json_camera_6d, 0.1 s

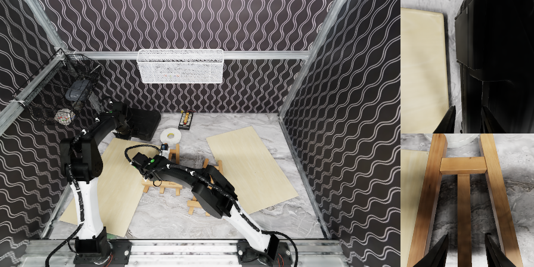R -166 169 845, 7 7 99, 99 9 -7, 45. L -395 3 961, -10 28 96, 18 -94 29, 34. Camera 800, 0 -63 -78
{"right": {"position": [-0.166, 0.169, 0.845], "rotation": [0.097, -0.993, 0.068, 0.993, 0.092, -0.074], "gripper": 0.045}, "left": {"position": [-0.395, 0.003, 0.961], "rotation": [-0.979, -0.199, -0.045, 0.178, -0.941, 0.290], "gripper": 0.034}}

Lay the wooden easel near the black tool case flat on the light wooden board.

{"right": {"position": [-0.168, 0.177, 0.864], "rotation": [0.082, -0.994, 0.068, 0.995, 0.078, -0.061], "gripper": 0.045}, "left": {"position": [-0.396, 0.005, 0.977], "rotation": [-0.978, -0.204, -0.045, 0.184, -0.942, 0.280], "gripper": 0.034}}
